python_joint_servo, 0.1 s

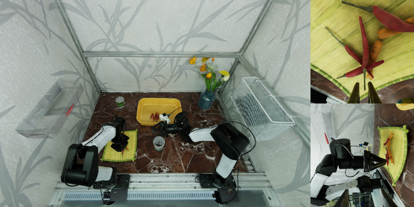R joints 39 104 43 48 -50 82, 251 66 166, 0 99 -13, -2 -13 -99, 43. L joints -7 78 42 -55 6 -65, 182 257 51, -6 -11 -99, 84 -54 1, 12. Camera -128 59 868, 64 -1 -76, 0 -100 0
right.servo_j([0.683, 1.807, 0.757, 0.836, -0.878, 1.430])
right.gripper.move(0.043)
left.servo_j([-0.122, 1.359, 0.728, -0.964, 0.105, -1.137])
left.gripper.move(0.012)

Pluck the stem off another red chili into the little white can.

right.gripper.move(0.044)
left.servo_j([-0.129, 1.373, 0.725, -0.947, 0.085, -1.147])
left.gripper.move(0.011)
